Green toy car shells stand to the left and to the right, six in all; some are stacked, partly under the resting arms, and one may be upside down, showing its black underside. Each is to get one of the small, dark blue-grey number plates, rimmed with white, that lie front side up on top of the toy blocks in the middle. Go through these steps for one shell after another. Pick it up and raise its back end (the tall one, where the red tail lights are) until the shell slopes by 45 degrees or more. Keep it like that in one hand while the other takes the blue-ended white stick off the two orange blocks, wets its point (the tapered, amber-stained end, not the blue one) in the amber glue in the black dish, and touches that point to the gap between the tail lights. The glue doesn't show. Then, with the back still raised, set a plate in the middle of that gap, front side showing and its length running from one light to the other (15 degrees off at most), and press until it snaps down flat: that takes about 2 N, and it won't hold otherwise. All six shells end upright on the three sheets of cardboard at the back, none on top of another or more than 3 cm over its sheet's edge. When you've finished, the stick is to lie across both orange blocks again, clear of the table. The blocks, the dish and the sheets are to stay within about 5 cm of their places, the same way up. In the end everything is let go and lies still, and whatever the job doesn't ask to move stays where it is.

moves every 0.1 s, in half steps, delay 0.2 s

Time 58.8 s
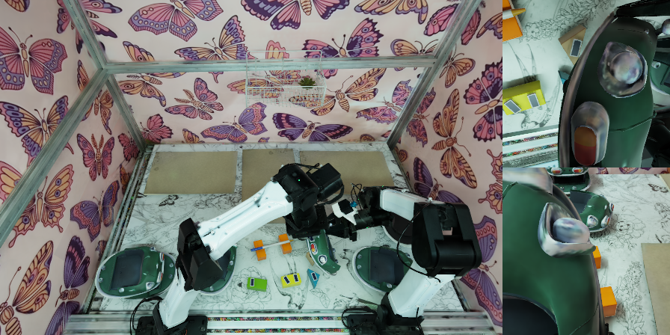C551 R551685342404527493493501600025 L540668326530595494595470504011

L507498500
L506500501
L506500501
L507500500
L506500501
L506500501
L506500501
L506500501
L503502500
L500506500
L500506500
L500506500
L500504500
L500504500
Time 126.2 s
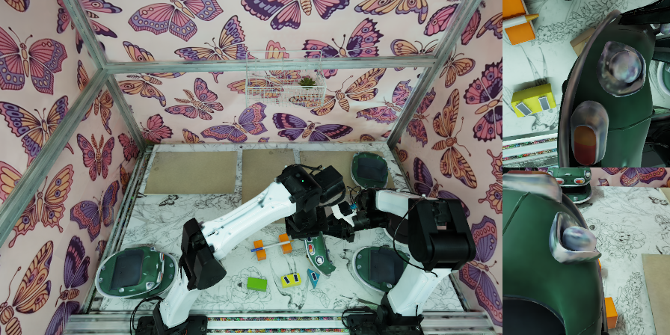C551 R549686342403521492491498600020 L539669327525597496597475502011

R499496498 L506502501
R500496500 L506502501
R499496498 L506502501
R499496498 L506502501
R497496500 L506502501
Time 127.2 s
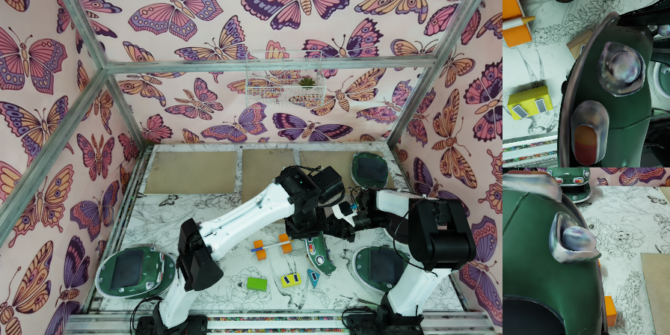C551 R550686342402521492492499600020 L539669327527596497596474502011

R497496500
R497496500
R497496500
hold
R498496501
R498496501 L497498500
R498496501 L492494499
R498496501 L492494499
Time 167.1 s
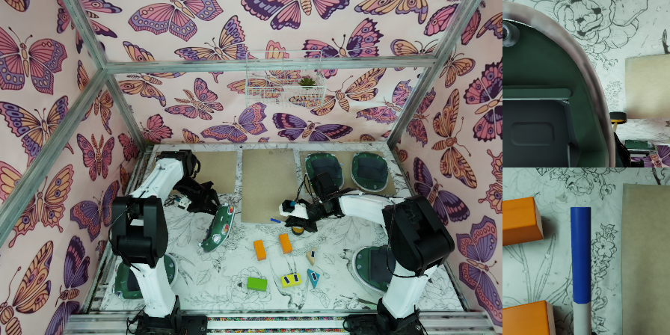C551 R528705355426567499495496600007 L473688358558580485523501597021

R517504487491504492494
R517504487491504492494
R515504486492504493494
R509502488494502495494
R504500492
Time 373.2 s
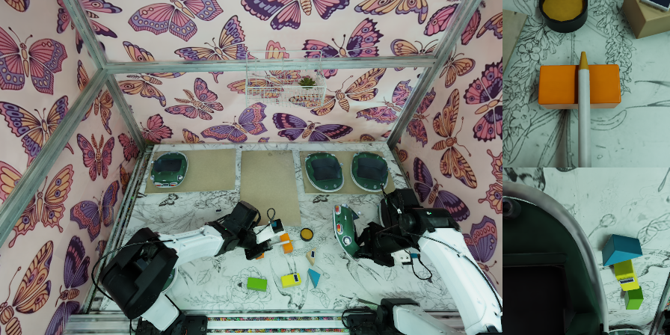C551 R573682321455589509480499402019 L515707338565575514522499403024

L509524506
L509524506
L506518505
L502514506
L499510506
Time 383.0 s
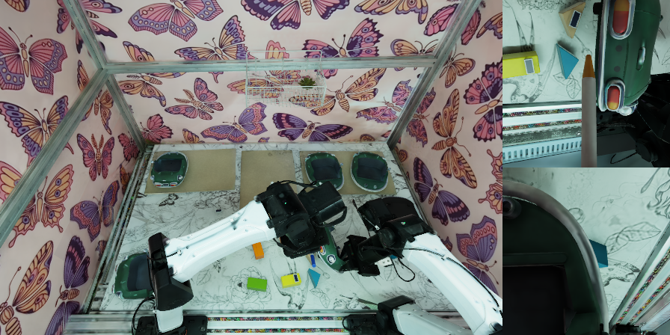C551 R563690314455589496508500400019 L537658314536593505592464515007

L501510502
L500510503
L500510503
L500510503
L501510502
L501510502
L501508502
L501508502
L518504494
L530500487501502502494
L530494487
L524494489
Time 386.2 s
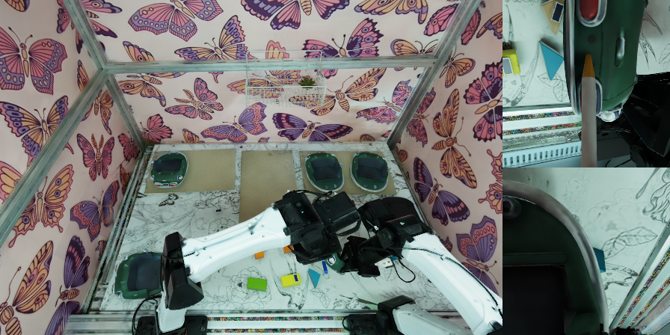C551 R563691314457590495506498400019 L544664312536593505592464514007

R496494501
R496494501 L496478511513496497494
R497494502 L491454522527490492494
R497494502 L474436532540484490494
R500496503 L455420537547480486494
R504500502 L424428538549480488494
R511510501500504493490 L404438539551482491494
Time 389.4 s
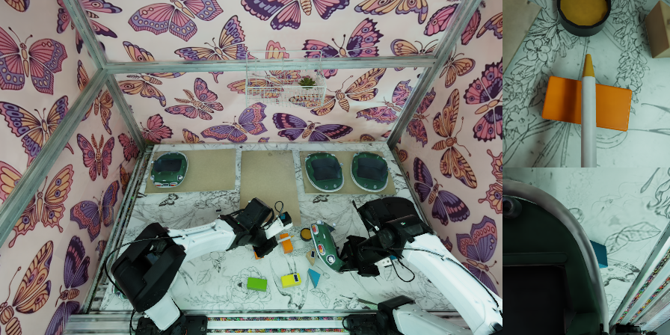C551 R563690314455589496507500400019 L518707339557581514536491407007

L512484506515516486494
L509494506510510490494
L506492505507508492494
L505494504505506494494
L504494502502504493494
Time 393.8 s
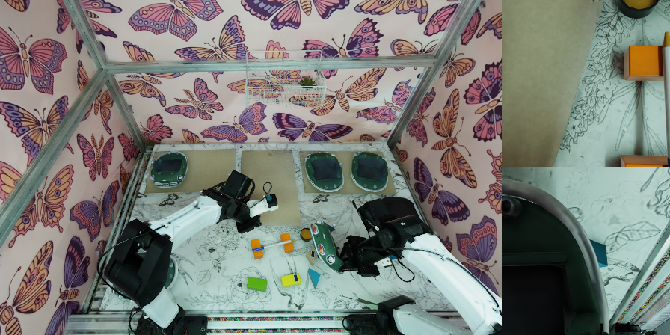C551 R562690314455589496507499400019 L504696355550585516525504403024

L412538527483508541500
L412544527483508541500
L413548524482506539500
L411548525482506539500
L414546526484506538500
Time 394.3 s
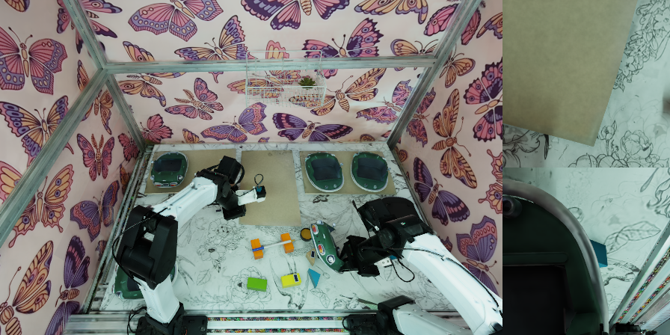C551 R562690314455589496507499400019 L489698365532594513522506403024

L418544525485506537500
L437538510485506529500
L446534506484506525500
L452532504484504522500
L454532505484504522500
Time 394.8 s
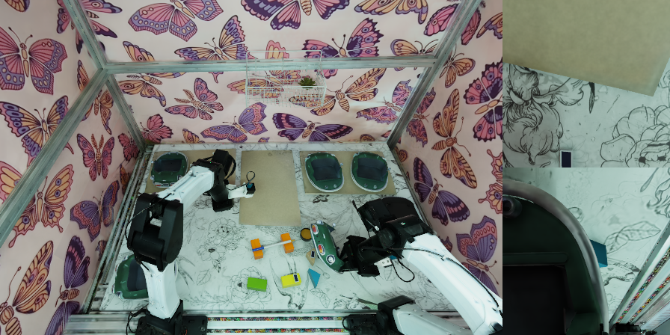C551 R562690314455589496507499400019 L477703374515598511520508402024

L456532501485502519500
L460530498485502517500
L465526494484502515500
L470526493485502514500
L472526493485502514500
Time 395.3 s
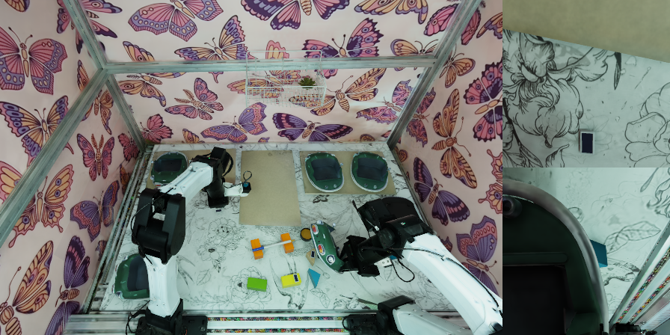C551 R562690314455589496507499400019 L470705378506599510518509402024

L473526491485502514500
L474526492484500512500
L477524490484500509500
L482524486486500508500
L484522482485500507500
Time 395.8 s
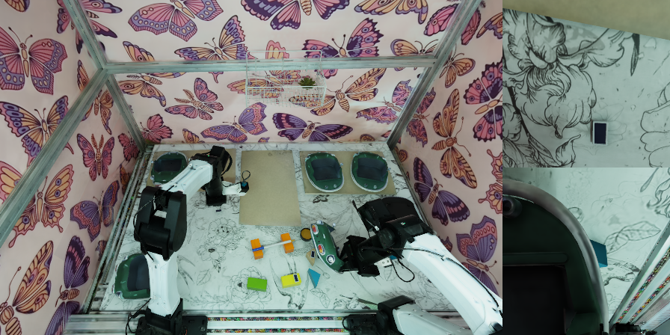C551 R562690314455589496507499400019 L468706380502600510517509402024

L487522483485500507500
L488522481486500505500
L488522481486500505500
L489520483488500504500
L490514487490500503500
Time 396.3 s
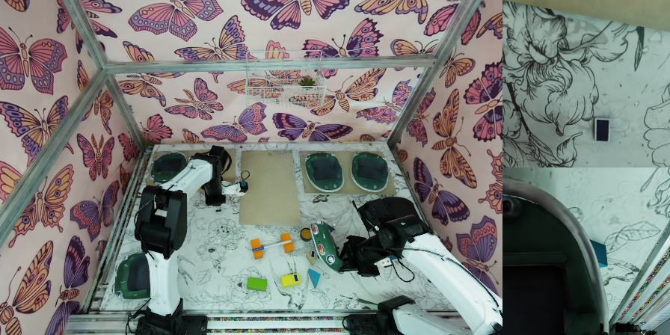C551 R562690314455589496507499400019 L467707379500600507517507402024

L495506494
hold
L503496500
hold
hold
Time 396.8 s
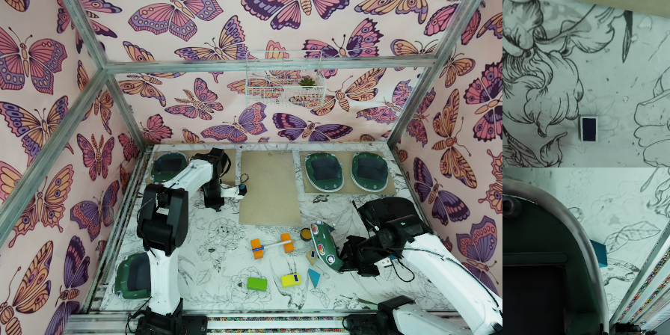C551 R562690314455589496507499400019 L465709377499600503517503401024

L504514502
L505528504503498500500
L508536504
L507538500
L505538496
L503534498
L503532498
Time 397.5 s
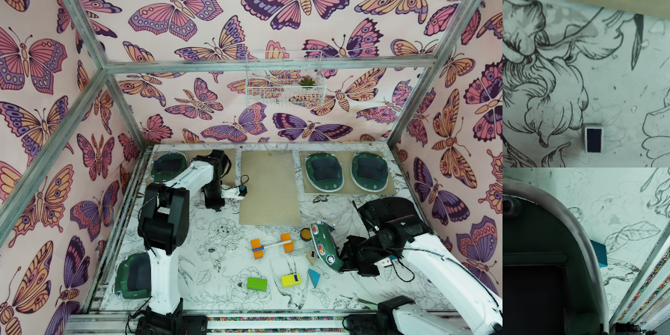C551 R562690314455589496507499400019 L466712378499600504517504401024

L503534498
L504534495
L502534493
L502528493
L504522495
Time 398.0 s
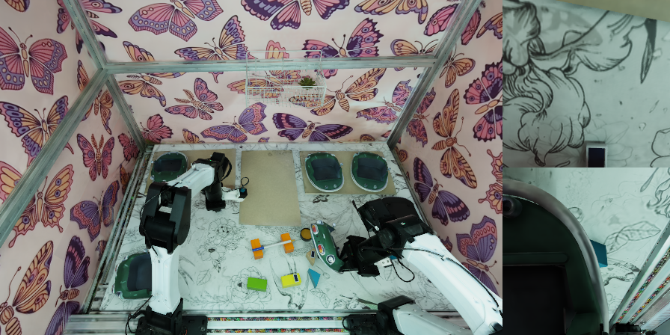C551 R562690314455589496507499400019 L466715379499600504517504402024

L504518495
L502516493
L504516492
L503516490
L502514493
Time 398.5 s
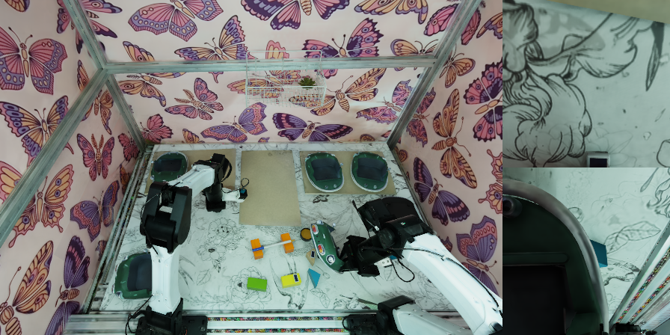C551 R562690314455589496507499400019 L466717379499600504517505402024

L502508496
L502504499
L502504499
L502504499
L502504499
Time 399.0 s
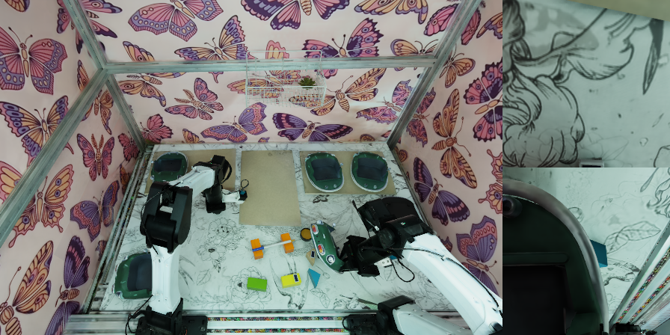C551 R562690314455589496507499400019 L465718378498600504518504402024

L502504496
L502504496
L502504496
L502504496
L502504496
L502504496
L502504496497500500476
L502504496497500500476
L500504500499500498491
L500504500499500498490
L500504500499500498490
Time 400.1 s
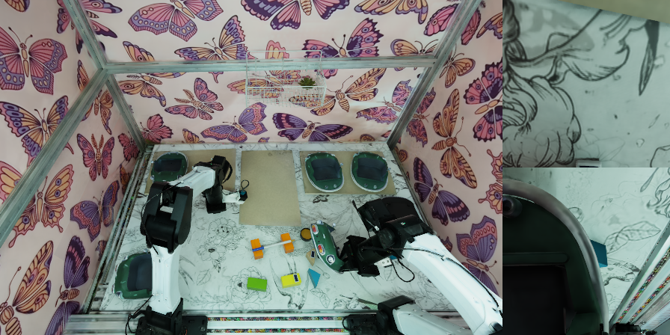C551 R562690314455589496507499400019 L466718378498600503518503402011

L505478496499498498490
L508452494499496498490
L528436481498484494490
L548420468496472491490
L564410459497462487490
L572402455499454486490
L556404467502460486490
L554406469502456486490
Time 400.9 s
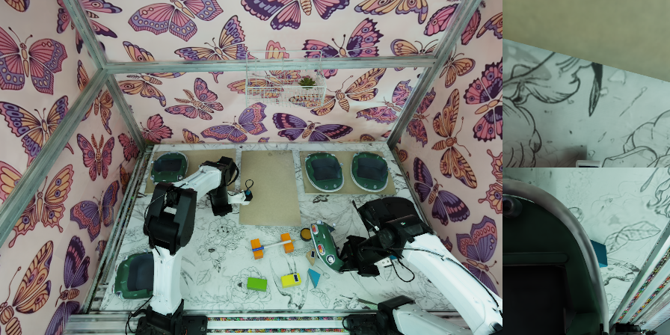C551 R562690314455589496507499400019 L474714371500600497532497405011

L556410465501454484490
L548416468502460486490
L556412465502460486490
L561410461501456484490
L550416467502460486490
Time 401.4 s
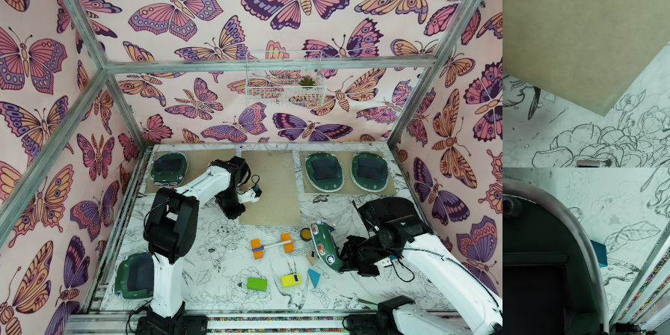C551 R562690314455589496507499400019 L483708364505600494551493414011

L556412465503458485490
L558408463502454483490
L550414469503460485490
L554412466501458484490
L558410463501456484490
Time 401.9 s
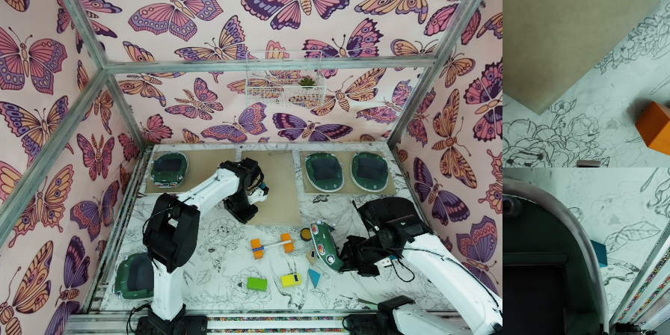C551 R562690314455589496507499400019 L493701356510599493569487428011

L548416468502462486490
L555412463502460483490
L555408460502454483490
L547414469503460485490
L554410466502458483490
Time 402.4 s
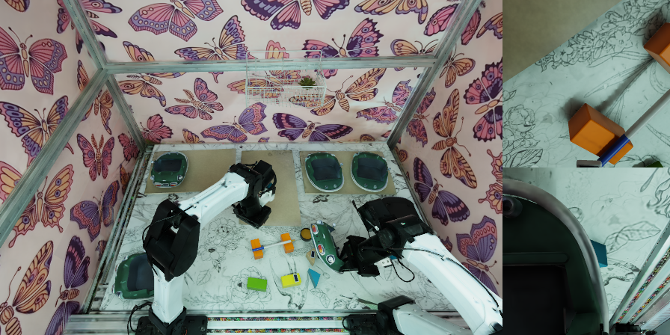C551 R562690314455589496507499400019 L504695348516598492582482446011

L555408463501454482490
L545414470502460483490
L550410464502458483490
L555408463501454482490
L545414470502460483490
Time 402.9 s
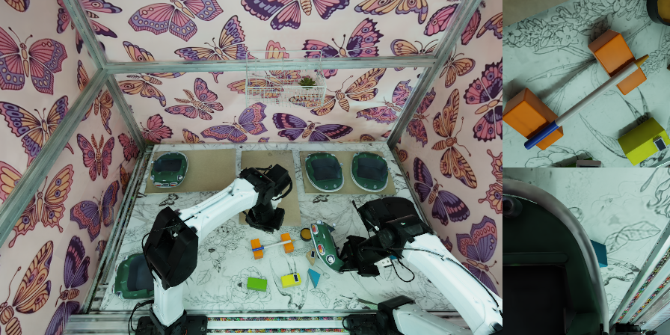C551 R562690314455589496507499400019 L515688340522597493592477469011

L549410465504458482490
L550406464503454480490
L542410470504460482490
L550406469504460482490
L548406473504458482490
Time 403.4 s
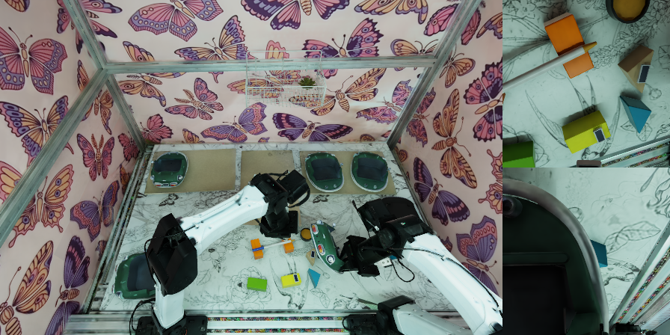C551 R562690314455589496507499400019 L525682332527596495595472489011

L540412480505462484490
L546418488504468492490
L552420498503474498490
L543436507504480499490
L518466504502486506490
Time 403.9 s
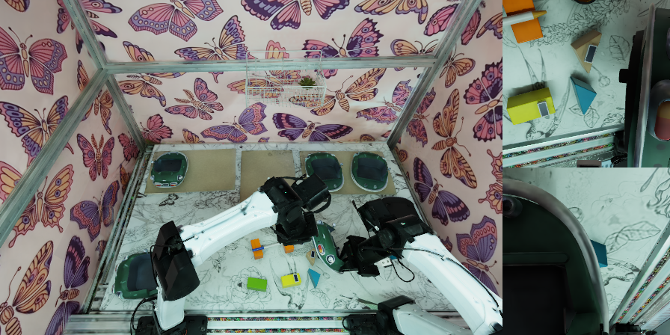C551 R562690314455589496507499400019 L539670326535594500593465509011

L493484500500490510490
L494482505503494508490
L499478506506496505490
L498474504507498502490
L495472504506498501490
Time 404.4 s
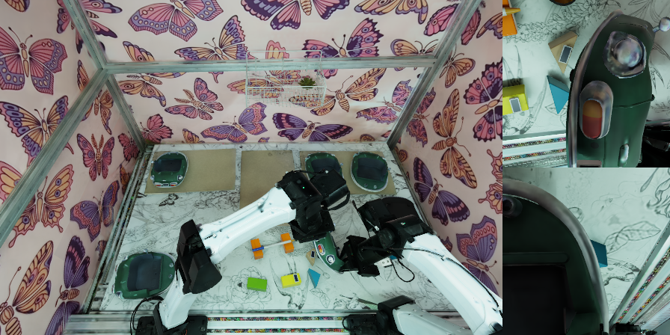C551 R562690314455589496507499400019 L544670326532595500594469514011

L491472504507498500490
L491472504507498500490
L491472504509500498490
L491470504508500497490
L492474503506500498490
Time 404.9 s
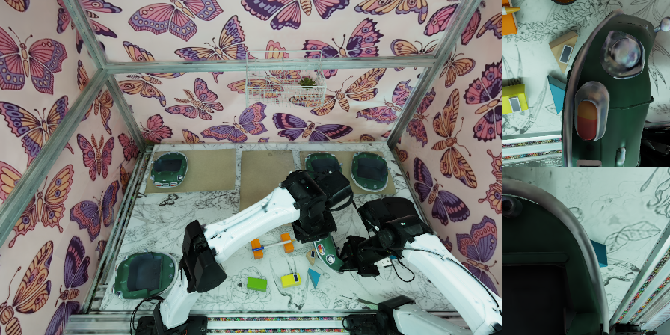C551 R562690314455589496507499400019 L545670326530595500594470514011

L494476502505500496490
L497478502
L496486501
L497488500
L497488500
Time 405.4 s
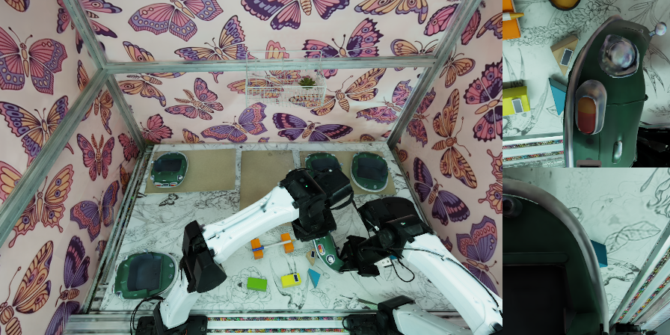C551 R562690314455589496507499400019 L544668327529596503594470514011

L497488500
L500492500
hold
L501504502
L501504502
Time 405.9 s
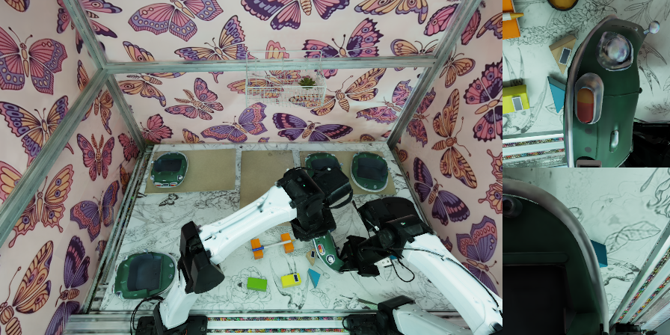C551 R562690314455589496507499400019 L543666327531595503594469514011

L501504502
L502506499
L502504499
L502504499
L500504500
L500504500
L502504499
L504512502
L505518504
L504516505
L505516504
L507514502
L506514501
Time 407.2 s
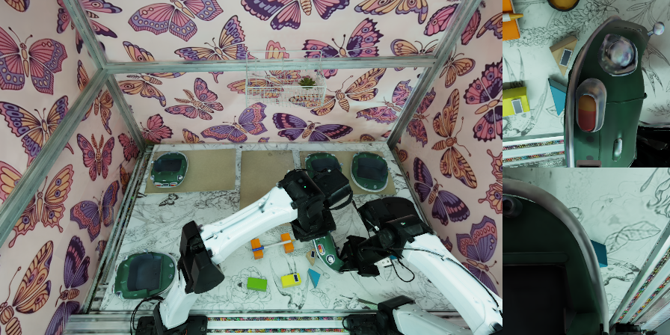C551 R562690314455589496507499400019 L544668327531595503594469514011

L507512502
L508512504
L506512501
L507508502
L505504504
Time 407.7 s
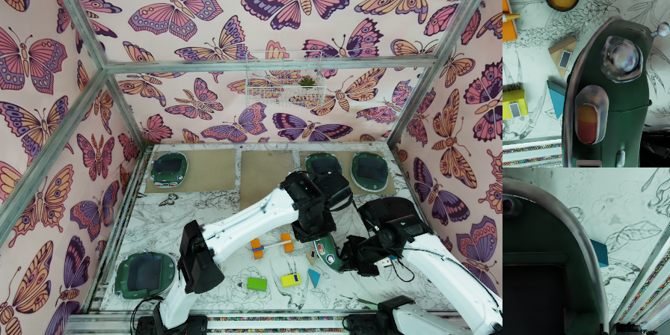C551 R562690314455589497507500400019 L544670327530595502594469514011

L504502505
L504502505
L502502503
L502502503
L502502503
L502502503
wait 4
L502506506
L503510510
L504514509
L508520507
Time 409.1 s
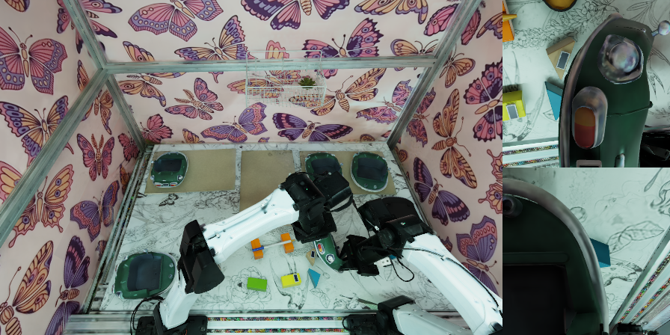C551 R562690315455589497507500400019 L545671327531595503594469513011

L506522505
R496496498 L505518506
R494494499 L504512505
R493494500 L504510505
R493494500 L504510505
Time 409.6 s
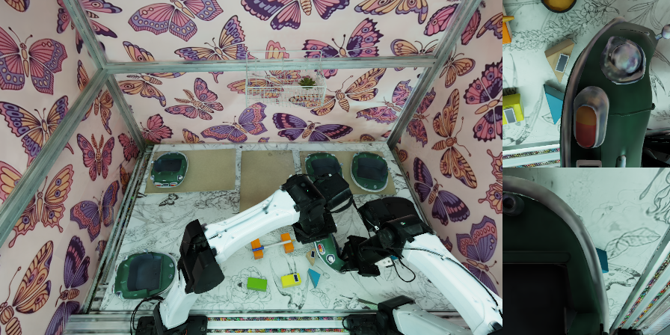C551 R563691314457590497506499400019 L546673327531595503594469513011

R493494500 L504510505
R493494500 L504508505
R493494500 L504506505
R493494500 L504506505
L504504505
L504504505
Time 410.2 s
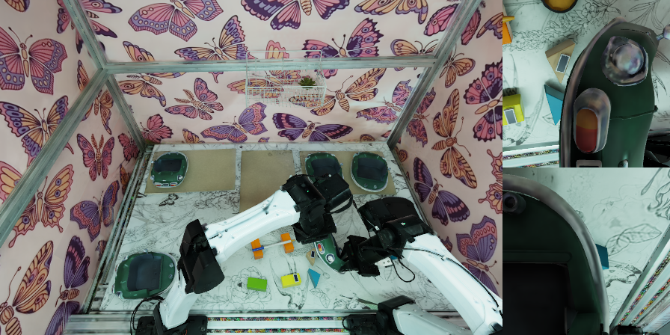C551 R563691314455589497506500400019 L546673327531595502594469513011

L504504505
L502504503
L502504503
L502504503
L502504503
L502504503
L502504503
L502504503
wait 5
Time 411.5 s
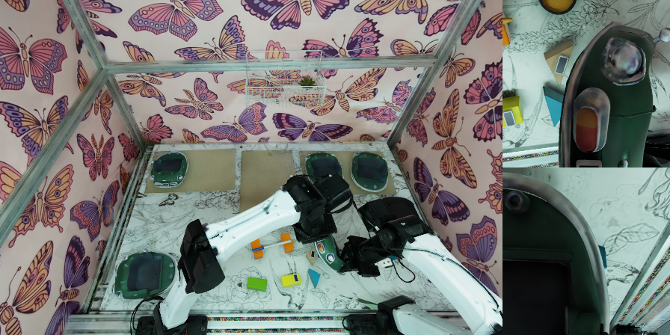C551 R563691314456589496507499400019 L546673328531595503594469513011

hold
L500500503492504499490
L500498507484508499490
L504504505486508498490
L504510502492506499490
L503510500
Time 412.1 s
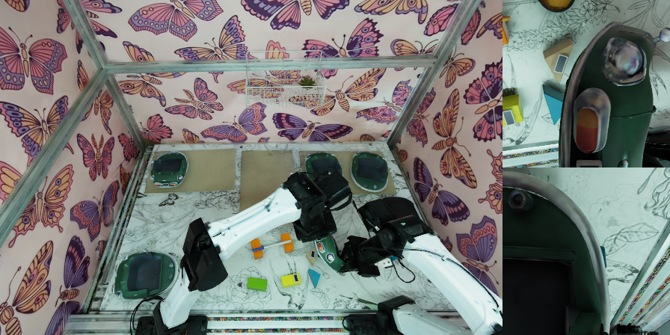C551 R563691314456590496506499400019 L546674328531595498594469513011

L503510500
L503510500
R498498504 L504508502
R498498504 L502508503
R498498504 L502508503
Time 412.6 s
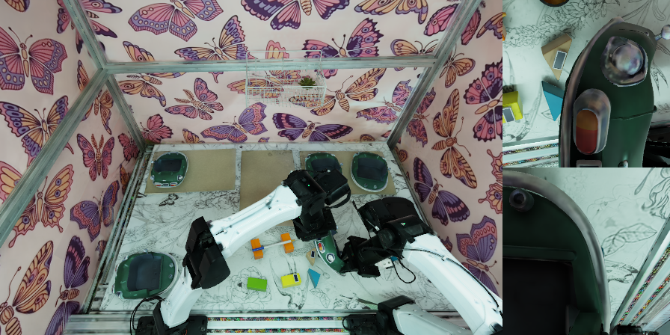C551 R563691314456590496506498400019 L546674328531595495594469512011

R498498504 L502508503
R498498504 L502508503
R498498504 L502508503
R498498504 L502508503
R498498504 L502508503
R498498504 L502508503
R498498504 L502508503
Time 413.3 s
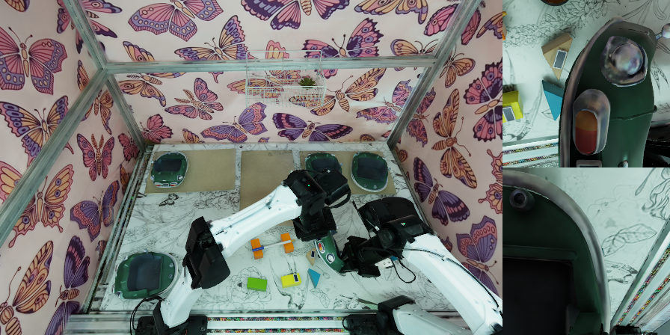C551 R563691314456590496506498400019 L546674328531595495594469512011

R498498504 L502508503
R498498504 L501502502
L502496499
L503492500
L506490501
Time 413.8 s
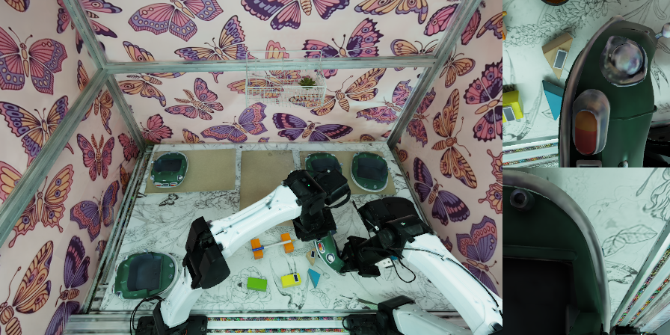C551 R563691314456590496507499400019 L546674328531595495594469512011

L508490501
L507494500
L509496498
R499500496 L509496498
R499500496 L509496498
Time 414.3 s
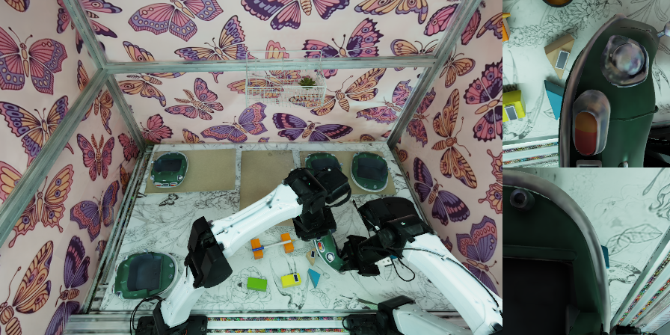C551 R563690315456590497508500400019 L546673328530595495595470512011

R500502497 L509496498
R500502497 L509496498
R500500497 L509496498
R500502497 L509496498
R500502497 L509496498
L509496498
L509496498
L509496498
L504500499
L500502497
